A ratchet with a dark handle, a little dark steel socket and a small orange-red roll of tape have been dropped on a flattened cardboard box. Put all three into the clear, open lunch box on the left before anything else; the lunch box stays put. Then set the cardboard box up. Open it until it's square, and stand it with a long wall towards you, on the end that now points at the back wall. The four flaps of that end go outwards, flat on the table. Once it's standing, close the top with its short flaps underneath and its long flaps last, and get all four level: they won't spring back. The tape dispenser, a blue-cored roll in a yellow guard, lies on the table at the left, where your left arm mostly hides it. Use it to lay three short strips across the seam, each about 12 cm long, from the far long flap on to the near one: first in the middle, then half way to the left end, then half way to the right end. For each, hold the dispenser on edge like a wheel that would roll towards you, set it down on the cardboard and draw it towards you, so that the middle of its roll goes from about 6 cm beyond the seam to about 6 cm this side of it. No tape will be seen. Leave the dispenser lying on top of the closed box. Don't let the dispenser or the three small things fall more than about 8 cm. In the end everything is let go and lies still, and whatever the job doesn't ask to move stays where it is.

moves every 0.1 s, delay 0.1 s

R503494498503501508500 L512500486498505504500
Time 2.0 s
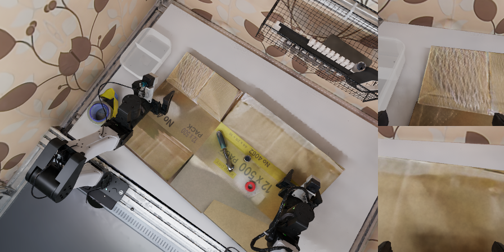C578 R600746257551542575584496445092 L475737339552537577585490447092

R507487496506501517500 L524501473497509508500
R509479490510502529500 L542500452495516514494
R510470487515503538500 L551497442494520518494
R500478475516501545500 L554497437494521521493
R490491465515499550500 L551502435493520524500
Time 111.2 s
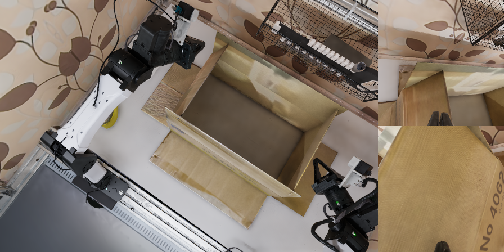C578 R594708270474538589574567494000 L503678349576552540563457435000

L478555461485526487500
L500568454486521485500
L511557462491517482500
L511533476498512482500
L509515483501508483500
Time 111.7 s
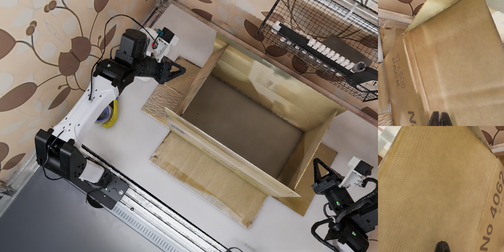C578 R594708270474538589574567494000 L496709338586549511545436437000

L507494490504505487500
L504486492504504490500
L502483493503503493500
L500487491501503495500
L498491489499502496500
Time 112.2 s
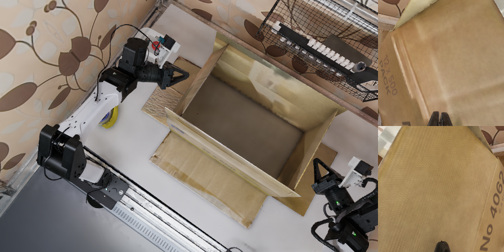C578 R594708270474538589574567494000 L498710338591541511537436433000

L498492489499502497500
L498494490499502498500
L499497494
L499502497
L499504499
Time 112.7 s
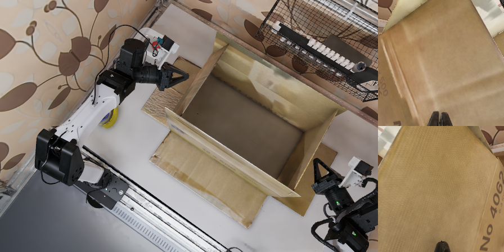C578 R594708270474538589574567494000 L498707335592538509533435432000

L499504500
L499503500
L499503500
L499503500
L500502500
hold
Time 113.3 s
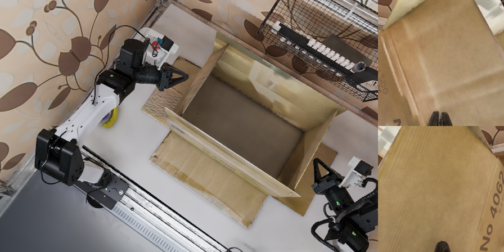C578 R594708270474538589574567494000 L498707335592538509534434433000

hold
hold
R490502509498497496500 L513503495503503503500
R481505518496493491500 L525506489506506506500
R469516529493487484500 L540516483512512512500
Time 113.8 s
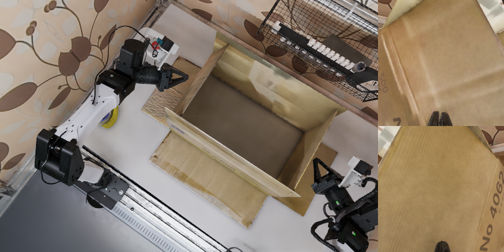C578 R591708271473539588576565495000 L499708333592540507534435432000

R465526535490483478500 L551524480517516516500
R473539530489483478500 L543534486518516517500
R482546521489485480500 L531540491518515517500
R494543509490489484500 L516538499515512514500
R499538504492492488500 L509533503513509512500
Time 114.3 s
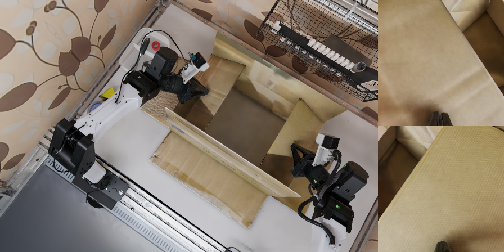C578 R580718282466554577589545508000 L515719325584554495527452417000

R501532502493493490500 L504528504510507510500
R501529501493494492500 L503524503509506509500
R500526500493495494500 L503520502507505508500
R500523500493496496500 L503520502505504507500
R503497496499498495500 L502505505506503503500
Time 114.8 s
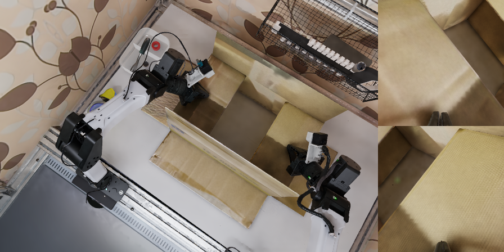C578 R580724282466560573592537512000 L515724326580560494523461411000

R506475493503500493500 L501490507509502498500
R518461472508501490500 L498477513511501494500
R528449453513501486500 L494465518513501490500
R534449434516501485500 L492459530514502485500
R527463425515498486500 L492457539515504482500
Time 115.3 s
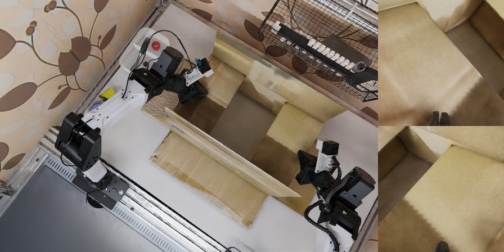C578 R590709270479555581597520511000 L512721330582557498521466408000

R496482424507495489500 L494461545516506480500
R472491426501494492500 L497466546516508480500
R448493427498494493500 L499476546514509481500
R438491427497495493500 L499480546513510482500
R431497455496495497500 L504479545513509483500
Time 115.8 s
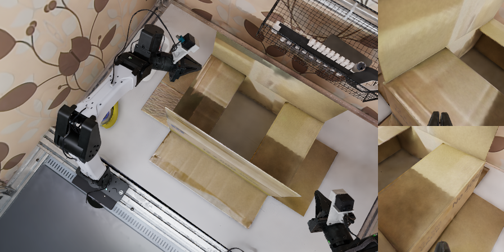C578 R585699240491552585599499511000 L508711349592538502512476404000

R426502484493493501500 L508477544514508483500
R424509519491492505500 L516479541513507486500
R431511537489497506500 L522482540512506489500
R440509548489503505500 L527485541511504491500
R449506555491509503500 L528488541509502492500
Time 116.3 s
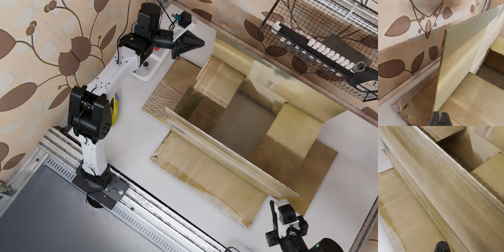C578 R549698243473557578594497534000 L512705367597523501503490401000

R453501561497513502500 L531492537508502493500
R452494565504515502500 L532494533507501493500
R449488566512516504500 L536494517504501495500
R446482567517516505500 L541494501502502496500
R448480566520515506500 L543493487
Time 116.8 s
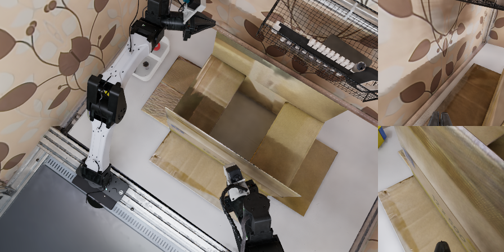C578 R522704263474561575594499534000 L522702378599516501502497400000

R449479564520514507500 L542493481
R462478553518513507500 L534496484
R471476543516511507500 L525497490501497500500
R487477529513509506500 L514498497501496500500
R495481518510507505500 L507497501501496500500
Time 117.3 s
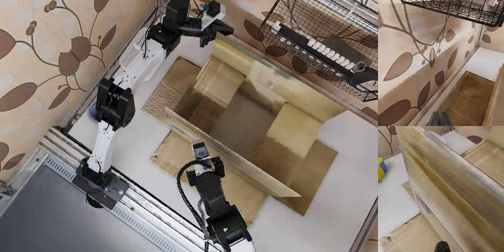C578 R505702279478549585597498526000 L534701371599515498499498400000

R499486511506505503500 L504496502501497499500
R499490508504504503500 L504494501501497499500
R498493507503503502500 L504494501502498499500
R498493507503503502500 L504494500
R498494506502502502500 L504493499
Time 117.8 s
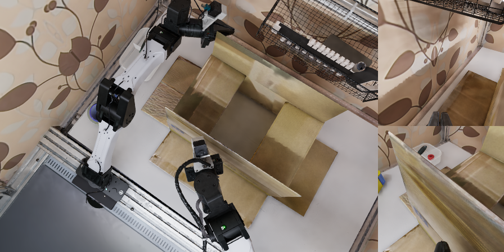C578 R505700281480544587597499523000 L534702372599516500501497400000

R498497504 L503494499
L503494498
L501495499
L500496499
L499496500
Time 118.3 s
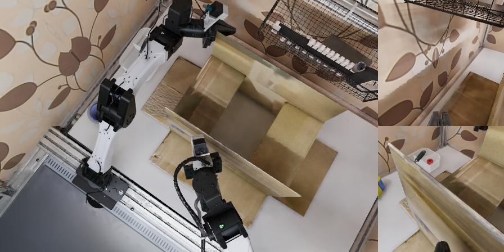C578 R505699282481543588598500521000 L535701372599515501502498400000

L499496500
L499496499
L499496500
L499496500
L499497500
L499497500
L499497500
L499497500
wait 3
R506503509498500499500 L494501489500500502500
R512505517496501499500 L488503479499499504500
R521510530493501498500 L478507463499498508500
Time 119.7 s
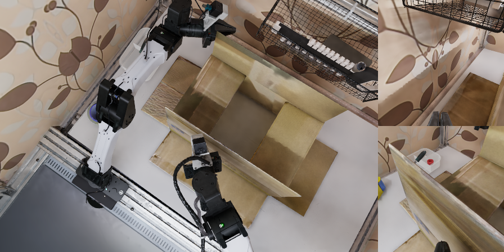C578 R504698284480544588598501521000 L534700369599516501502497400000

R529515537490502497500 L474509454501498510500
R530524538487501496500 L472514449501498511500
R527532535485501496500 L474519448501499512500
R523539528484500496500 L477534452500499517500
R520544524483500496500 L479547455499498521500
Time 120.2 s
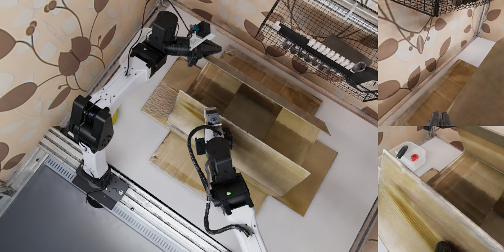C578 R515705301487555583599500516000 L521699351596528505506500400000

R516544517485500497500 L482559463497498523500
R514542512486500497500 L483565467496498524500
R510536505489500498500 L487562476496498522500
R508530501491500498500 L490559481496498520500
R507528497491500498500 L492553487495499517500
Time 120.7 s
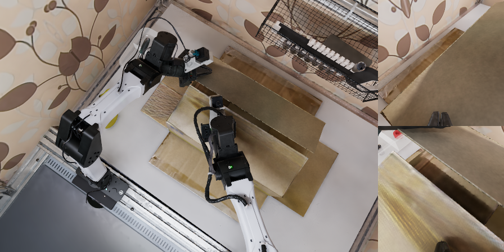C578 R519719308490566574599500514000 L516713340587549508509501400000

R507529495490500498500 L493549491495499515500
R507532493489500498500 L493547493494499514500
R507533491489500498500 L492550492493499514500
R507531490489500498500 L492551492492499514500
R507533489488500498500 L492553491492499513500
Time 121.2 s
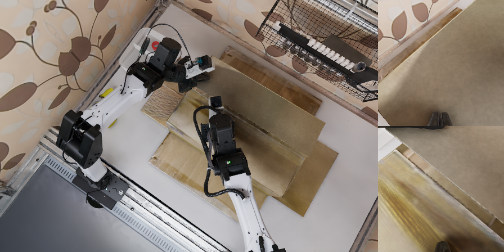C578 R519724308491570571599499514000 L515719338582557510511502401000

R508533489488501498500 L493549492492499512500
R508533489489501498500 L494545493492500510500
R510515484492502499500 L490522497494501508500
R513498479494503499500 L485503500495503507500
R521479466497506500500 L472483503496501509500
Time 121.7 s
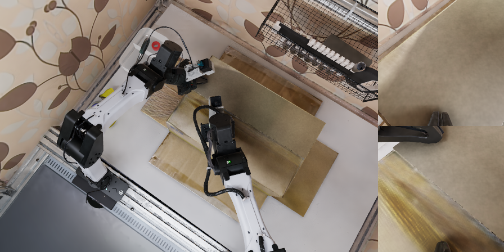C578 R519724308491571570599499514000 L513722337578562508511500401000

R530459454500508501500 L460467507497498509500
R548459440502511501500 L436483501493486515500
R561468433503514500500 L418502493489475521500
R570489427499515499500 L408522486485467526500
R570504426496514499500 L404537485482462528500
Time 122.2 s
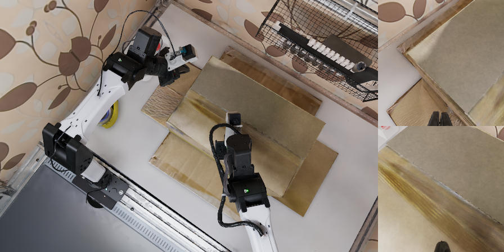C578 R536710287498568573600500502000 L491707340568570523529503404000

R567508427496513500500 L405549481480464528514
R564508425496512500500 L406555476479467527510
R561505425497510500500 L409559467478472524524
R558505425497508500500 L413559459478477522515
R556509425496507500500 L416559453477480520526
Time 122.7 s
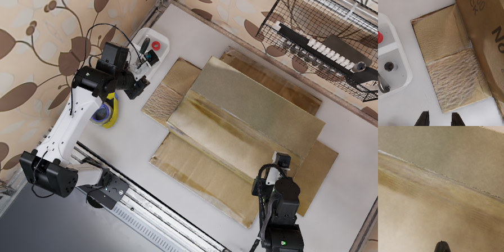C578 R565709260515568572598500479000 L457719332535589530564500423026

R552512425495505501500 L420559449477482519517
R544514430494503501500 L426555450479485518522
R536515436494500502500 L432552451480488517514
R520516452495496503500 L447541459483491514514
R510515464496494504500 L459534466485494511507
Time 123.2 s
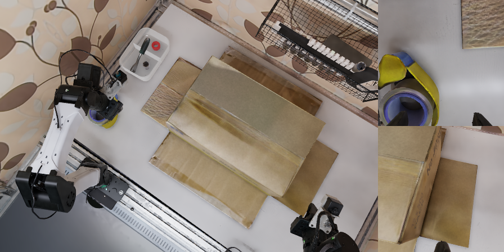C578 R592709232530569566592498461000 L429735317512598518581500441059

R495512482498492504500 L476524476488498507500
R489510492499492503500 L486518481490500505500
R487508497499493503500 L493514485491501503500
R489508497499495503500 L495514485491501502500
R491508497499497503500 L496514485491501502500
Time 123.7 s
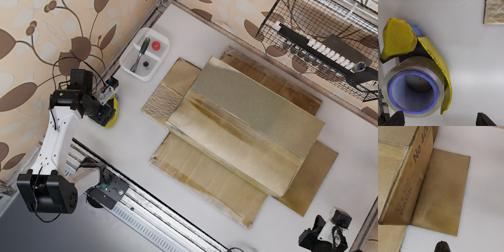C578 R592710229526570566594498465000 L424738315507599515582503443063

R491507497500497503500 L496514486492501502500
R493507497500498503500 L497512488493501502500
R494506498 L498509491494500501500
R497503498 L499505495496500501500
L499503497
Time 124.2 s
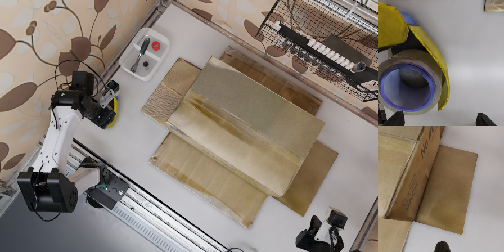C578 R590712228522571567595500468000 L424741312506599509582501442063

hold
hold
hold
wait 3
L499511500
L498522500500499499500
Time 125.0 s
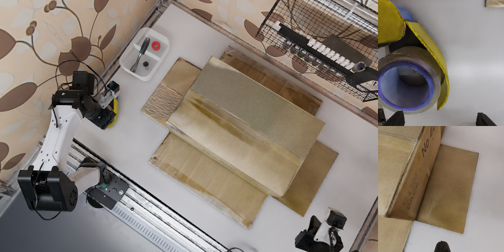C578 R590712228522571567595501468000 L423742311505600508582500442063

L498531502
L500533508
L502532513504500499500
L503531516505500499500
L503522516506500500496
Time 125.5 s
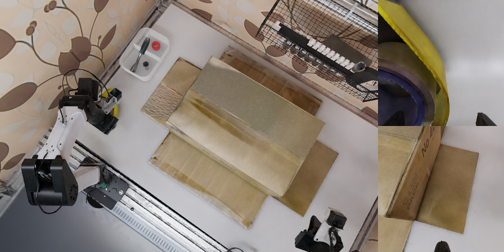C578 R590712228522571567595501468000 L422756309505600503582498443063

L504515514506500499500
L504507511505500499500
L503504509504500499500
L503501508503500499460
L503500506502500499460
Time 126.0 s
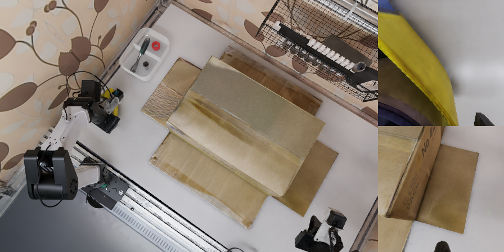C578 R590712228522571567595501468000 L422760312505600507582500443041

L504500504501500499460
L504500503501500499471
L504500503501500499471
L503500503501500499471
L503500502
L503500502
L503500501
L503500501
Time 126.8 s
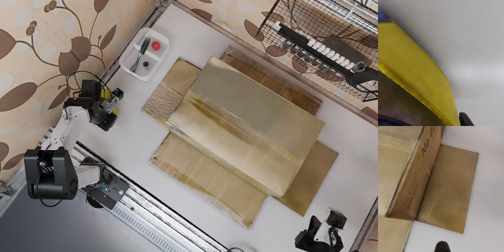C578 R590712228522571567595501468000 L422760312504600507582501443031

L503500501
L503500501
L503500501
L503500501
L502500501
L502500501
L502500501
L502500501
L502500501
L504485501502500497490
L505471501503500495490
L507447501505501492490
L503426502508500494490
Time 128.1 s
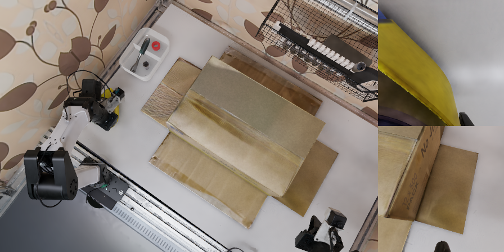C578 R590712228522571567595500468000 L426756312512599508582495443031

L501417500509500495490
L501418494507500495490
L513429495502502492490
L525435500499504488490
L544442511498506483490
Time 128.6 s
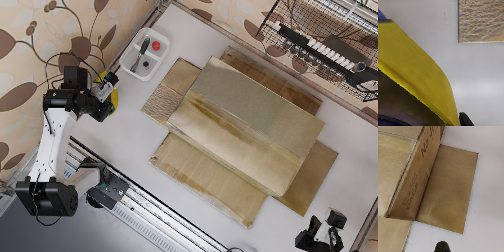C578 R590712228522571567595500468000 L433725317527594520579490440031

L558447518497507480490
L566449523498507477490
L567447526499506476490
L567446526500505475490
L568445524501505475490
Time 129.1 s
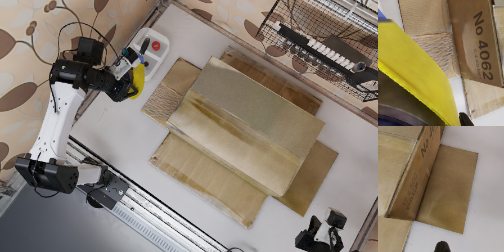C578 R590712228522571567595500468000 L461707328556582511564466431031

L572447513493507474490
L575447505486509473490
L578449493479511473490
L578453481474513473490
L573458474472513475490
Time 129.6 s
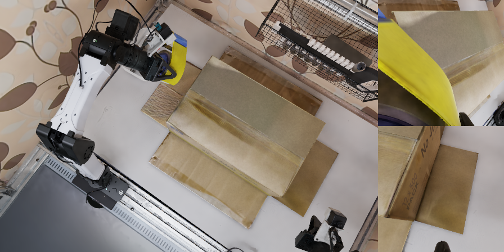C578 R590712228522571567595500468000 L494692332580559487537435433030

L568461474472512475490
L557471480477507480490
L550478487483504483490
L545485492487501485490
L543489496489500486490
